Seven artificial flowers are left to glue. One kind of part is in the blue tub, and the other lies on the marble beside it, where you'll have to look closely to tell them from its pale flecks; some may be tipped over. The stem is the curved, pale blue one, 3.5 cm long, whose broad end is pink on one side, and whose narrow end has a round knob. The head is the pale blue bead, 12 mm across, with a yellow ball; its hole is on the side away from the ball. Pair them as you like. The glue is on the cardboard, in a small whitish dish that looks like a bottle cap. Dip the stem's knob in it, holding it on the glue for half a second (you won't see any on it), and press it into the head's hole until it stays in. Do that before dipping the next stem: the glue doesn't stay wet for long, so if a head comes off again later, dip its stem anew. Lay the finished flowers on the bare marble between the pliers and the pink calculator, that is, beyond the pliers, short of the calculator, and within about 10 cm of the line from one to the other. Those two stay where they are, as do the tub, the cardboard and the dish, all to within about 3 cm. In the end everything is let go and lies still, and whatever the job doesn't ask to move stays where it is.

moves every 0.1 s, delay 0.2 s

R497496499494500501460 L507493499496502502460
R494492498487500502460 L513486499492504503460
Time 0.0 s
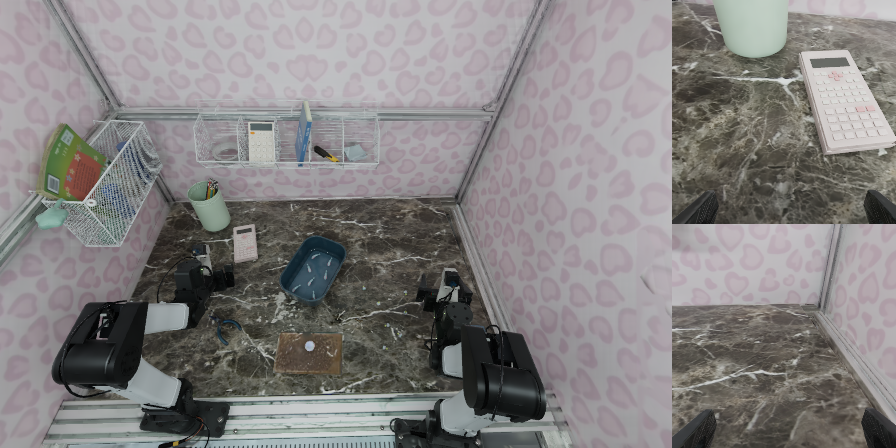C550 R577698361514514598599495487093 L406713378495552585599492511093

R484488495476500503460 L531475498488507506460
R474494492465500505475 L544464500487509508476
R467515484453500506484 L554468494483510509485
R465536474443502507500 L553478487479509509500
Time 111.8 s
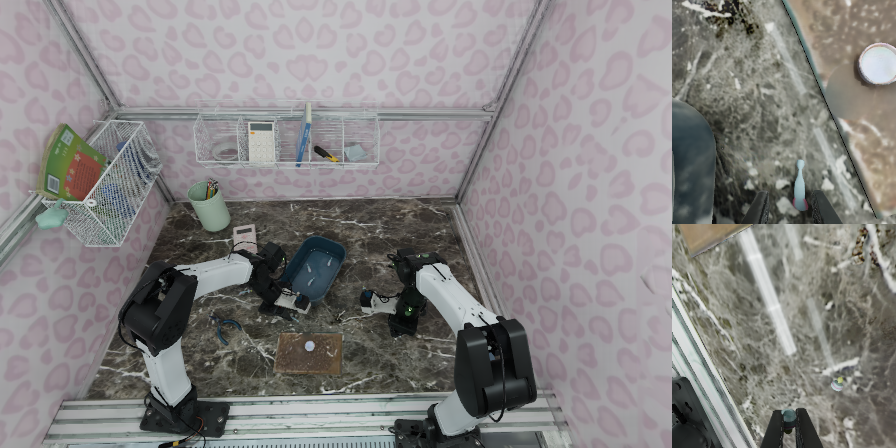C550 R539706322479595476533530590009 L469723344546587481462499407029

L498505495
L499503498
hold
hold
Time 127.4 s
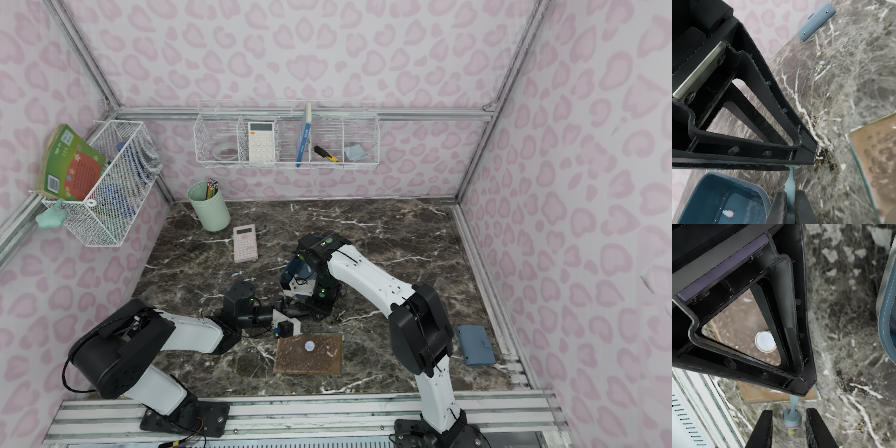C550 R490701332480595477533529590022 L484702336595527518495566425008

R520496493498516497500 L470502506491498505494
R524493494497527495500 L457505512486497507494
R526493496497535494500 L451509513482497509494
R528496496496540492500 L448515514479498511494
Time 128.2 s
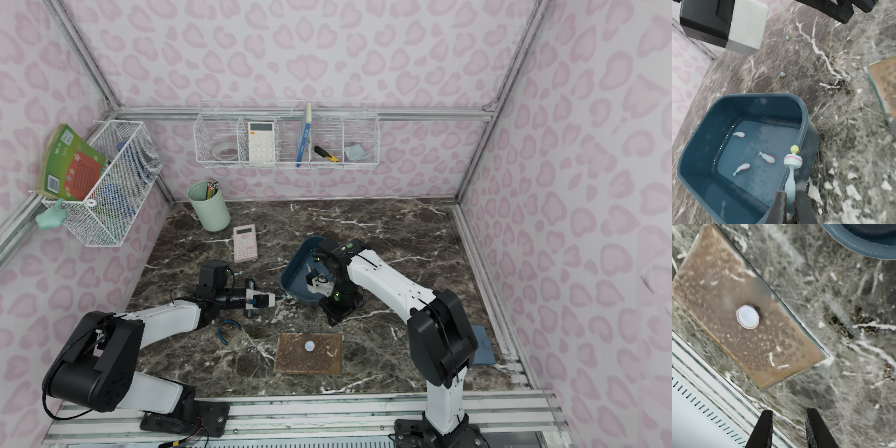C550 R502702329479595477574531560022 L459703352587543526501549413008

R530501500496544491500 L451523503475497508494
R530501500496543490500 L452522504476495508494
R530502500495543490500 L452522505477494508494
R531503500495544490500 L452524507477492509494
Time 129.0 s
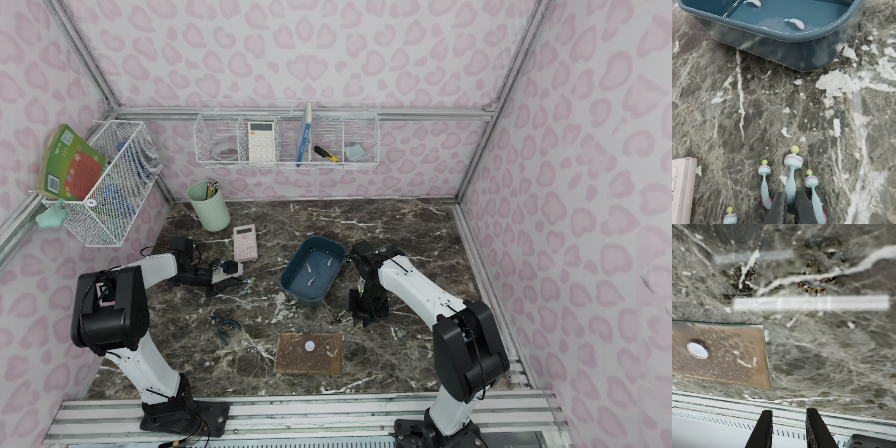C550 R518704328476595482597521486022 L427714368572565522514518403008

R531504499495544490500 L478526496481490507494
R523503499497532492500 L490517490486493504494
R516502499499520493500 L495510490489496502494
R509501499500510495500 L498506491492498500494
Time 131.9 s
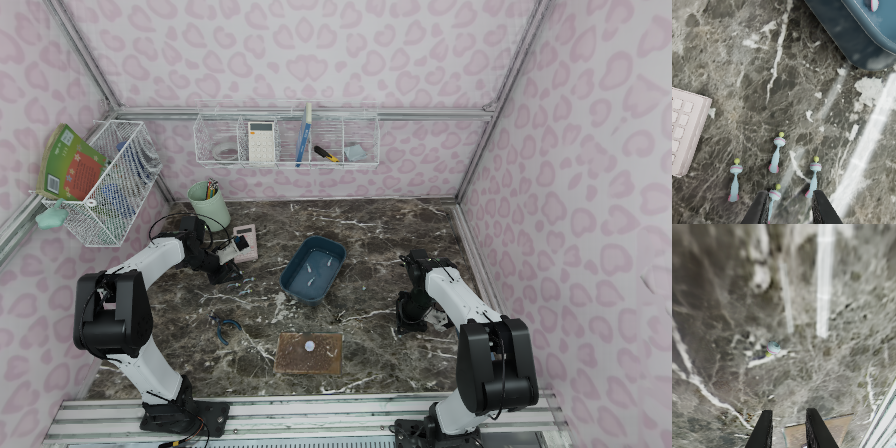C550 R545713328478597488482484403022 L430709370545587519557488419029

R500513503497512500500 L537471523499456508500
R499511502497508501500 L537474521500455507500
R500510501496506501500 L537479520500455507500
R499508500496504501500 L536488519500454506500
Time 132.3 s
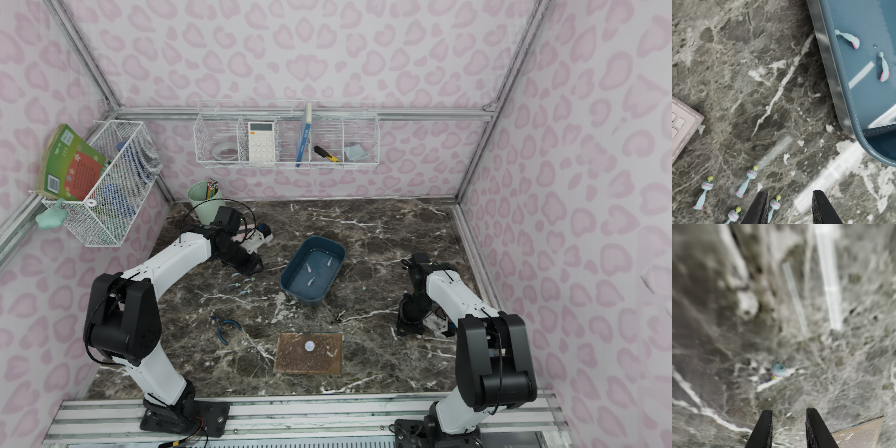C550 R546716329478597490469483406022 L446701374529592527581491442029

R499507499497503501500 L536495517501454506500
R499506499497502501500 L534501515503454506500
R499505499497501501500 L534502515505455505500
R499505498497501501500 L533509516508455505500
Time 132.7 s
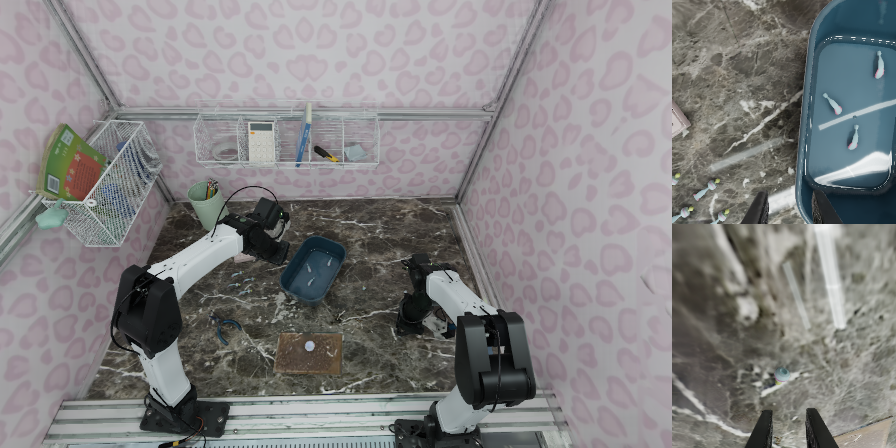C550 R546717329478597490467483407022 L462698378513593534597496475029

R499504498 L531516515510456504500
R499502499 L524531513511459504500
L517542511511462504500
L506541510510472503500
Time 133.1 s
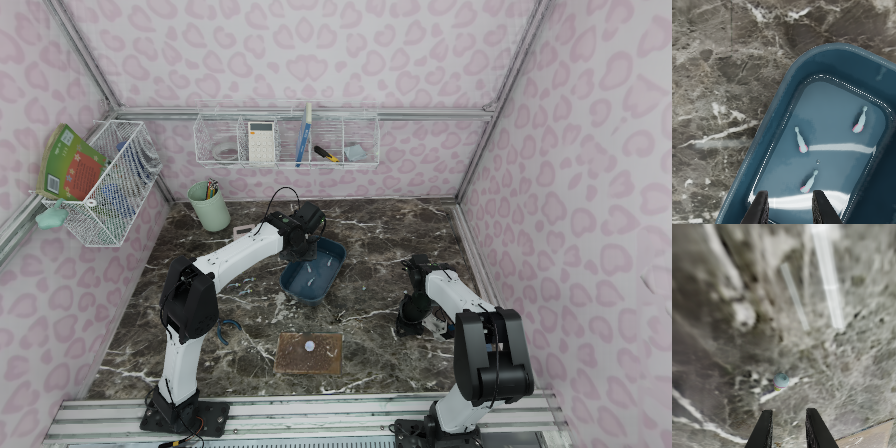C550 R546718329478597488466481408022 L475702381498592540600500506029

L500534510509481502500
L497515509509489501500
L498505508508493501500
L498503507506496501500
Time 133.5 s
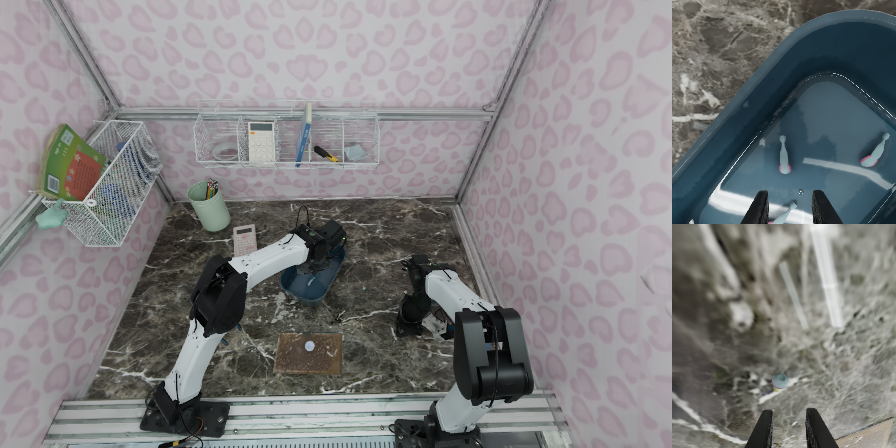C550 R546718329478597487466480408022 L480715381486590541596502529029

L497503505505497502500
L496504504504497502500
L496504503504497503500
L496503503503498503500
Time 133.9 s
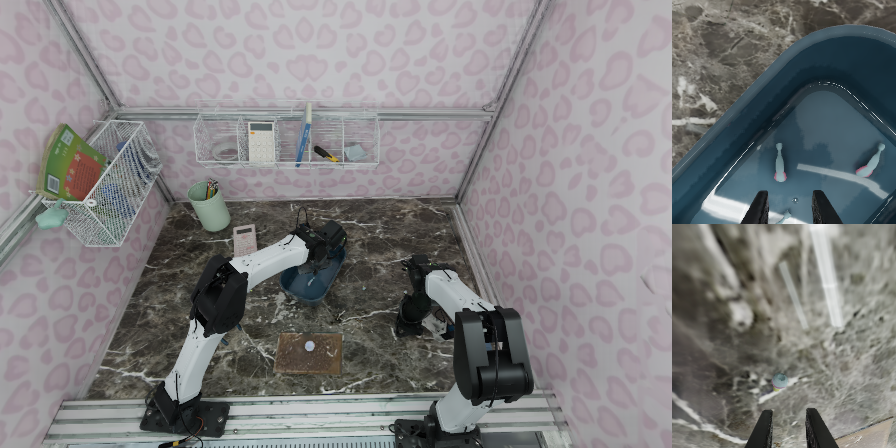C550 R546718329478597487466480408022 L480715383485589544595500532029

L498502502502499502500
L498503501
L499503500
L500503499
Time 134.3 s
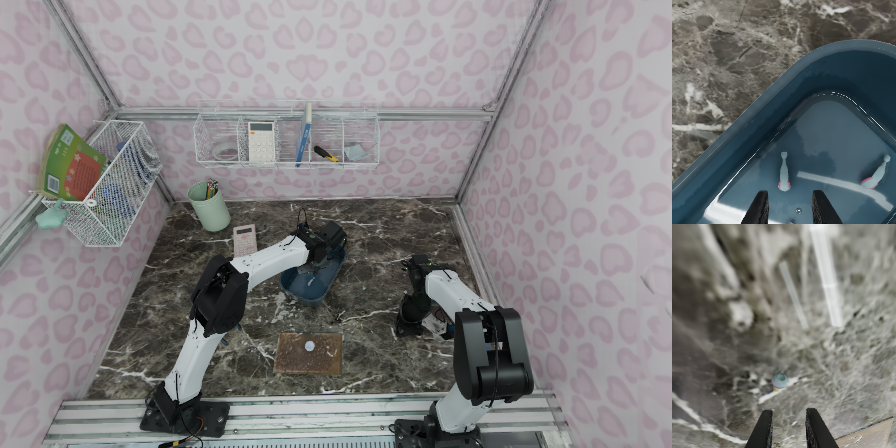C550 R546718329478597487466480408022 L479715384483587546594501534029

hold
hold
hold
hold
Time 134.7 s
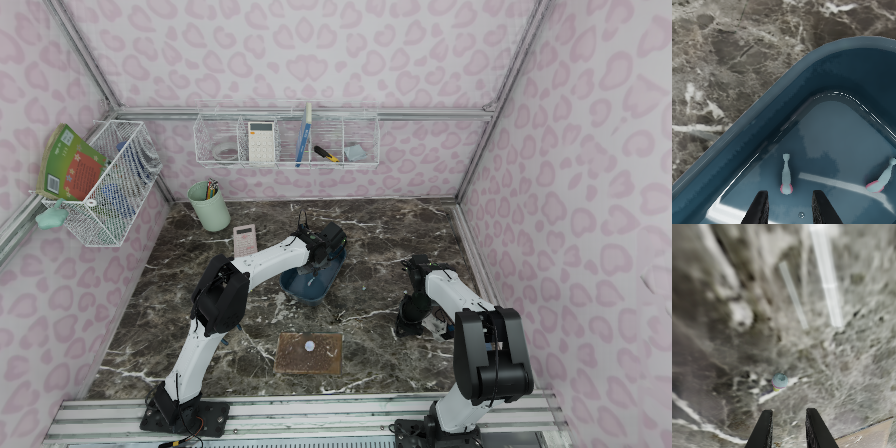C550 R546718329478597487466480408022 L478716384482587546594501534029

R501504500 L499505499
R501507500 L499510499
R502509501 L498513500
R501510501 L499511501
R501508501 L501507502
R500508501 L501507502
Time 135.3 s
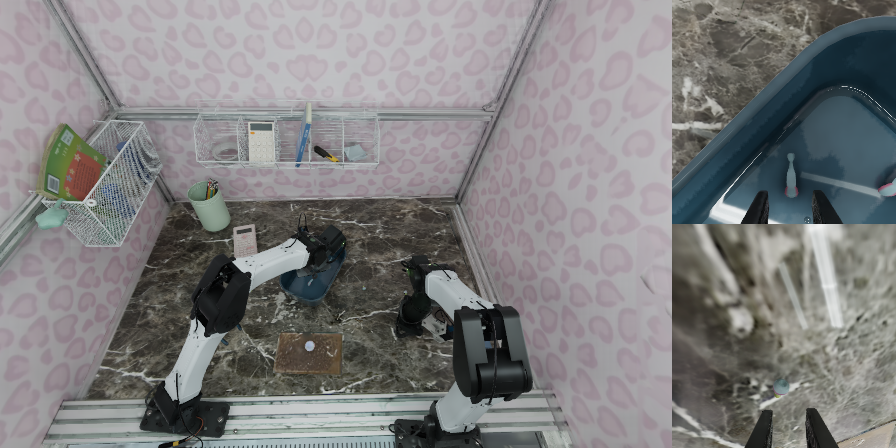C550 R546720329478597487465479409022 L478720383482587545594502534029

R500509500 L501508502
R500510500 L501510501
R500510500 L501510501
R500508501 L501508501
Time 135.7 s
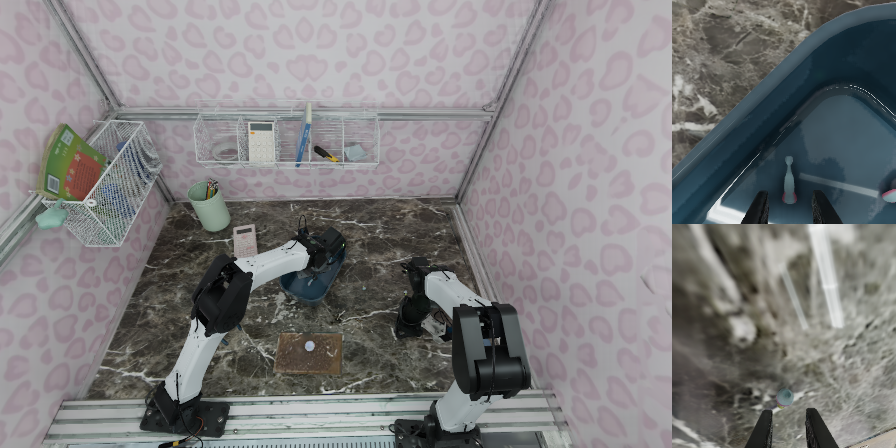C550 R546722328478597487465479409022 L478722383482587546594502534029

R500506502 L501504501
R500504501 L501502501
R500503501
R500502500
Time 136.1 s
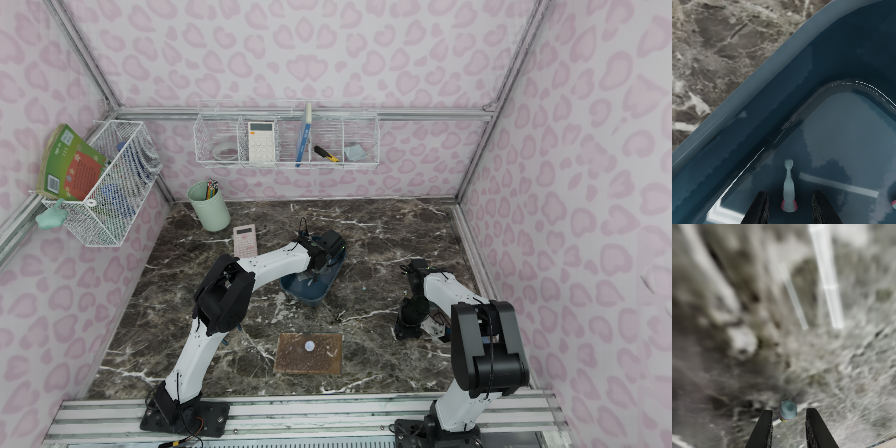C550 R546724329478597487465480409022 L478723383482587546594502534029

R500502499
hold
hold
hold
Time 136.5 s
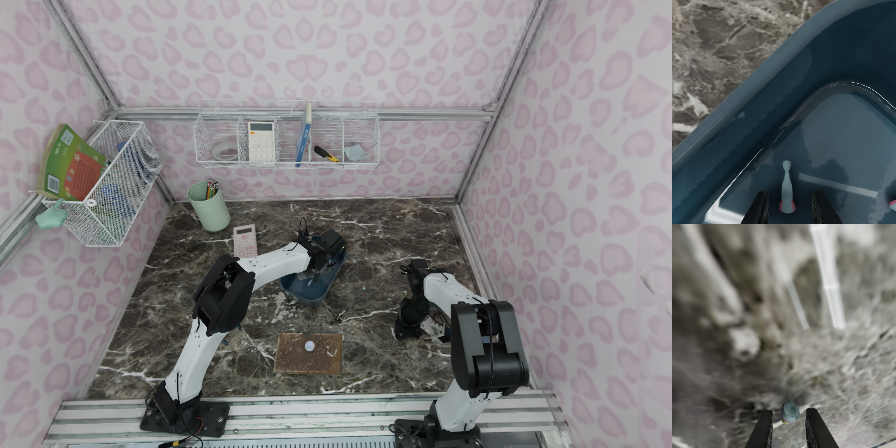C550 R546724329478597487465480408022 L478723383482587546594501534029

hold
R500500500501500500477 L500500499500501500471
R500500500501500500478 L500500499500501500471
R500500500500500500491 L500500499500501500489
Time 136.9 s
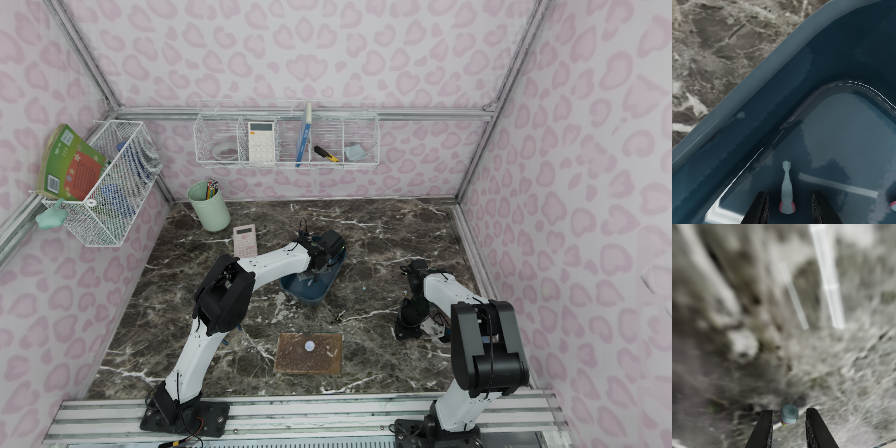C550 R546724329478597487465480408010 L478724383482587546594501534012

R500499501500500500491 L501499500500501499494
R500499501501500500491 L501499500500500499494
L501499500500500499494
R500492501 L501489499
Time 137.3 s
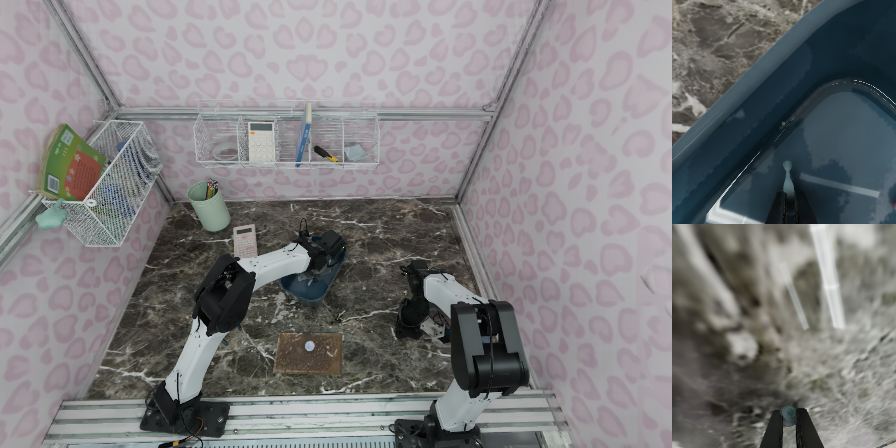C550 R546724329478597487465480408010 L478724383482587546594502533008

R500484501 L501481499
R500475501 L501465500
R500467501 L501449501
R500468502505491499491 L502446492495505500494
R500474499509482498491 L501450482489511501493
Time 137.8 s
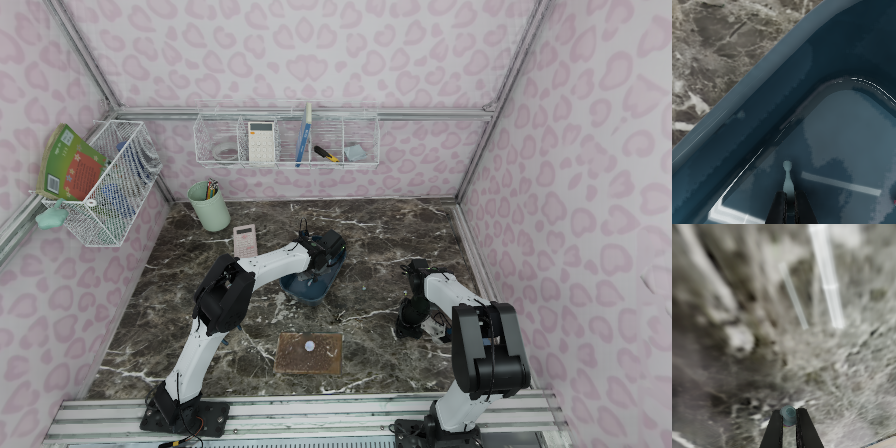C550 R546721329477597488465481408010 L478721383481588544594503533008

R499480497512472496491 L498457466482517502494
R498483498515466494491 L497462456477522502494
R497486497516461492491 L497464449475525501494
R498488498517460491491 L499464447475526499494
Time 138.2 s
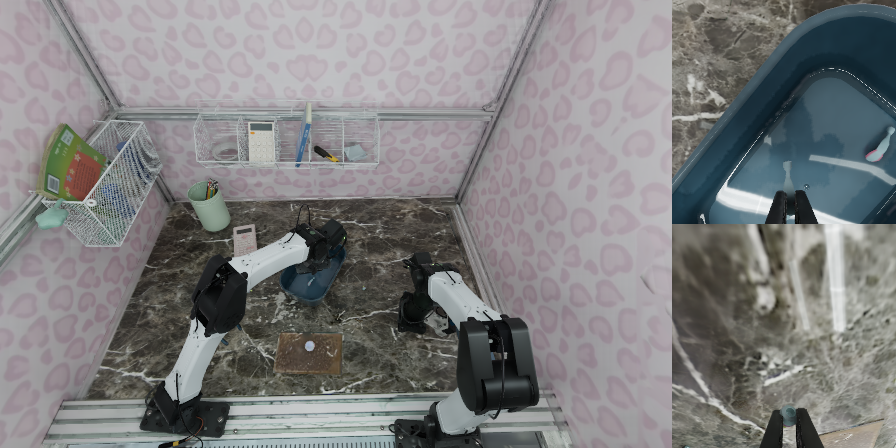C550 R545714330479598495483492402010 L479713377485593534598509520008

R499489501517459489491 L500465444475527497494
R498489504518459488491 L501466442475528495493
R498489506518459487491 L502468441475529493493
R498489506517459486491 L502469441475529492494
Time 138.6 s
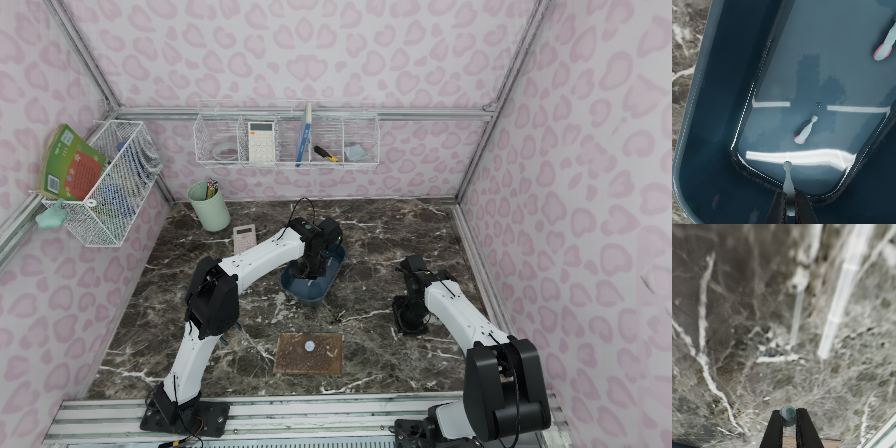C550 R544711328487599504522507403010 L478708363490599511599510493008

R499488508517459485491 L501474441476529490493
R498488508516459483491 L500478439475529489493
R498488508516459482491 L499483439475529488493
R498488508515460481491 L500485440476529486493
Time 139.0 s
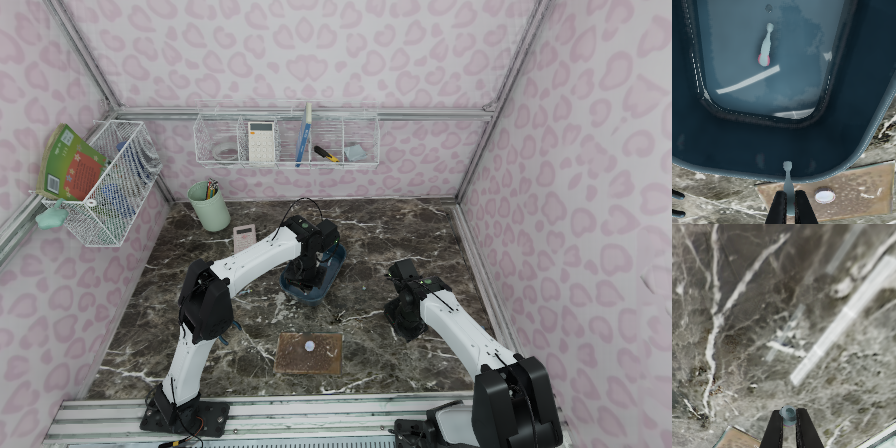C550 R542709327493599512555514418010 L479704350497600492595500468008

R499488509515460480491 L500491442476528483493
R498487510514461480491 L501495444477527481493
R498487510514461479491 L503505451478526479493
R497486511513462478491 L506514458479525477493
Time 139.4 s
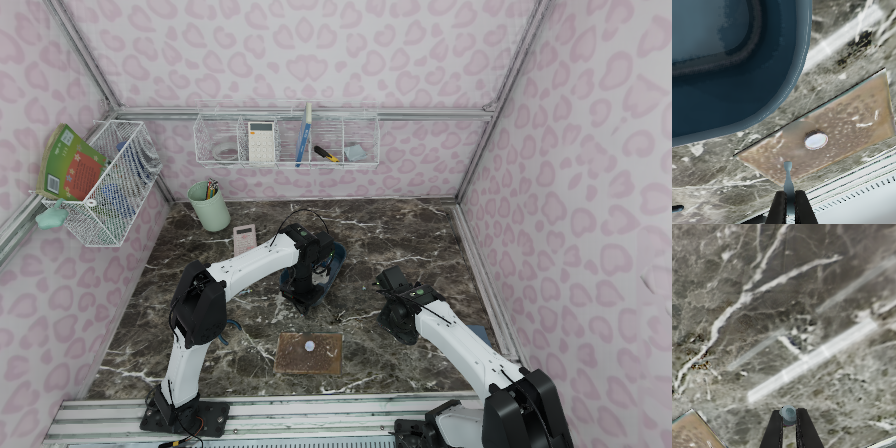C550 R540707326503597523587509452010 L477706332502593464580477444008

R497486511512462476491 L508514472485519479493
R497485511512462475491 L510511484490513482493
R497485511511463474491 L510507493494508487493
R497485510511464474491 L508506495495505491493
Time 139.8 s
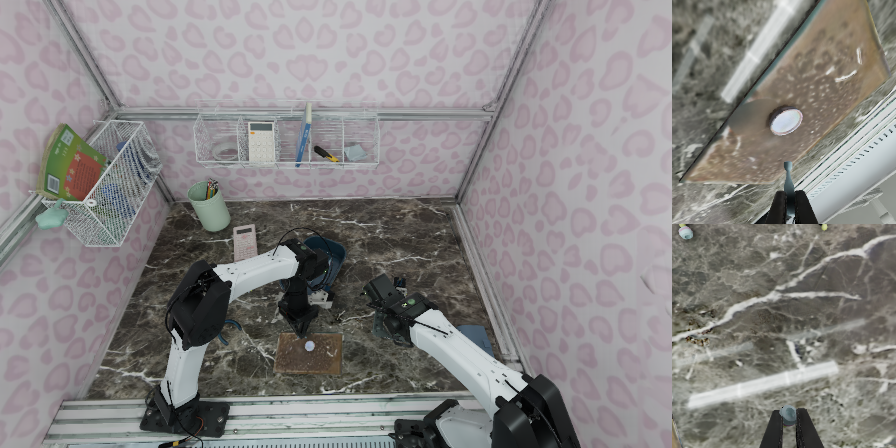C550 R539705327509594532599495485010 L477712323507586449564457436008

R496484511510465473491 L505504495495503495493
R496484511509466473491 L503502495495501496493
R496483511509466472491 L502499496495500498493
R496484510508467471491 L502497496496499498493
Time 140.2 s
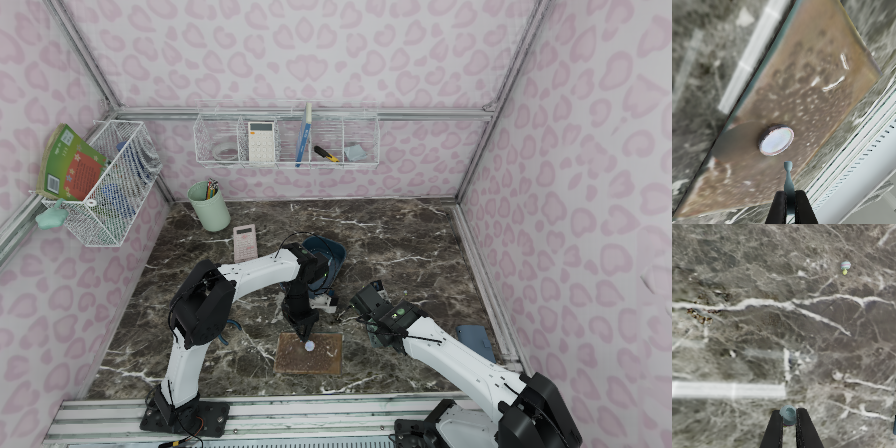C550 R537703327518589542594472521010 L479715322510584446555451433008

R496485509507468469491 L501496497496499499493
R495484509506469468491 L501496497496499499493
R495485510505470467491 L501496496496499500493
R496486509504471466491 L500496496496499500493
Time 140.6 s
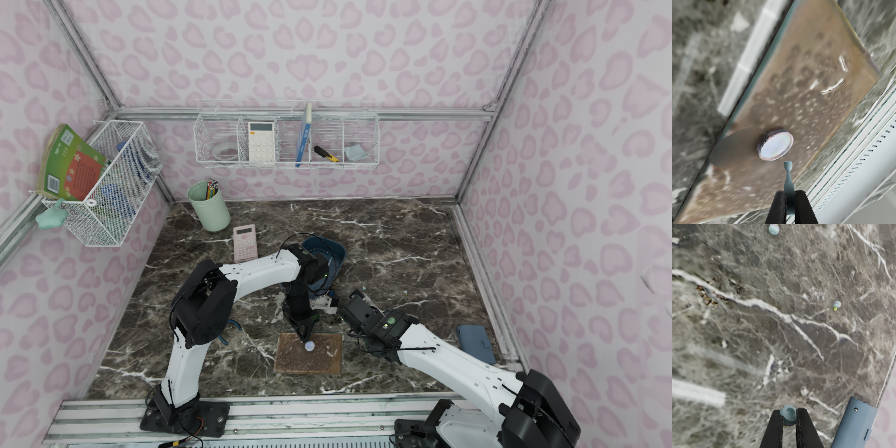C550 R535701327524582552571448548010 L479716322511583446554449433008

R496486508503472465491 L500496497497499500493
R496486507503472465491 L500496499
R496487507502473463491 L500497500
R497487506501474463491 L501498501
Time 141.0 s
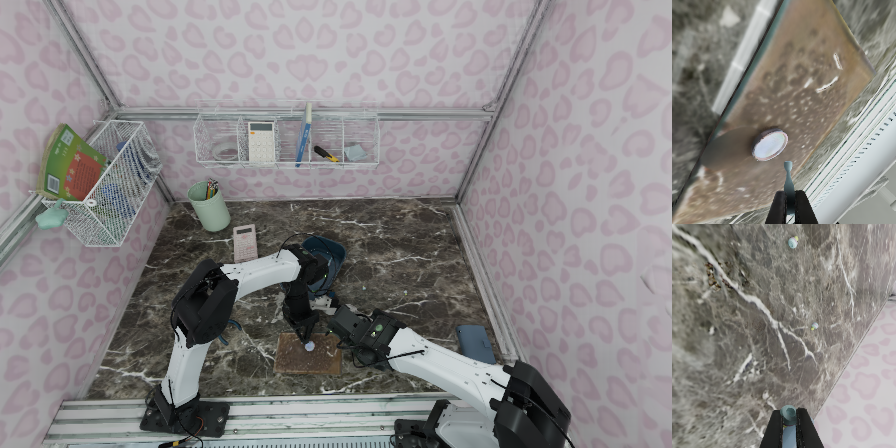C550 R533698328532572562529430566010 L479716321512581443554447435008

R496487506501476462491
R497487505500477461491
R498488505500481466491
R500489505501484470491
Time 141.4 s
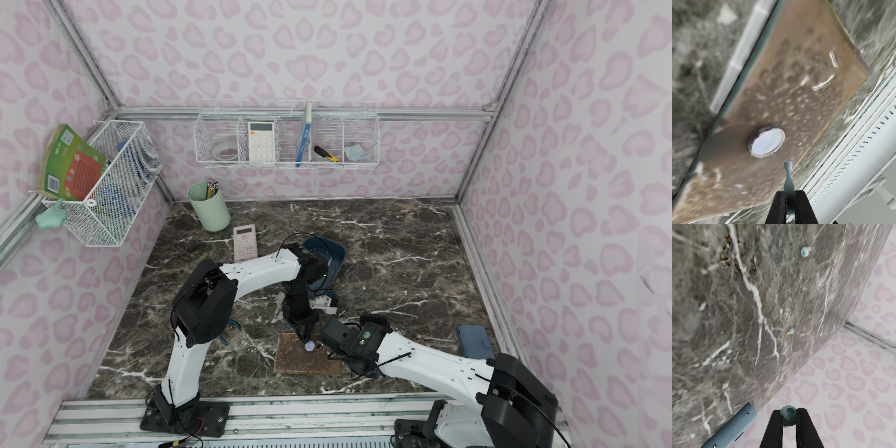C550 R532697329538561570487429569010 L479715321512581443554447435008

R501489504502490480491
R500491503503493487491
R499492503503496493491
R499493502503498495491
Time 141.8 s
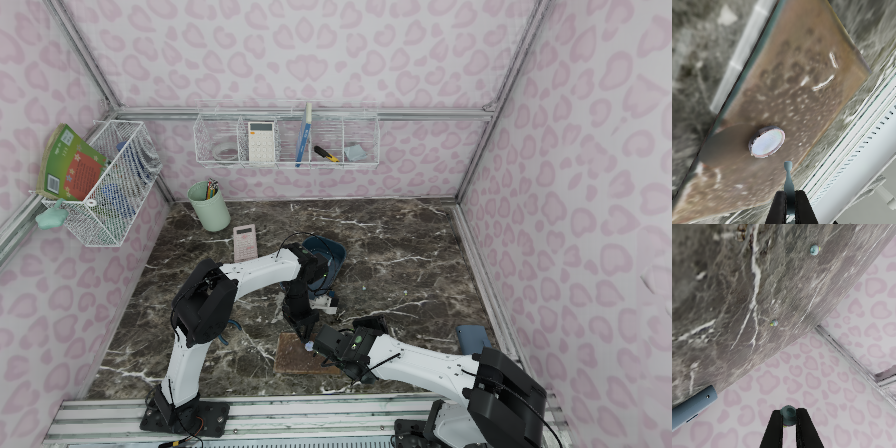C550 R532696330541554573464436568010 L479715321512581443555447435008

R498494502503498497491
R498494502503499497491
R498495502503499498491
R499496502
